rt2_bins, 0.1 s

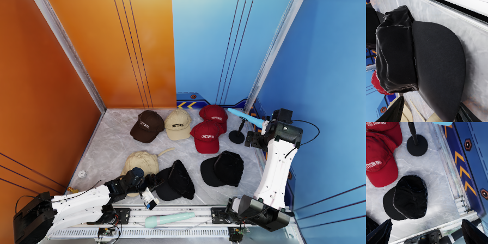R 228 -410 298, 38 -14 -91, -34 -94 0, 90. L 140 68 55, 29 -70 -66, -27 60 -75, 65. Camera -134 -64 891, 65 0 -76, 0 -100 0

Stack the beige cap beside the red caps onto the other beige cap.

0 128 128 128 128 128 128 0 127 133 129 127 127 128 70
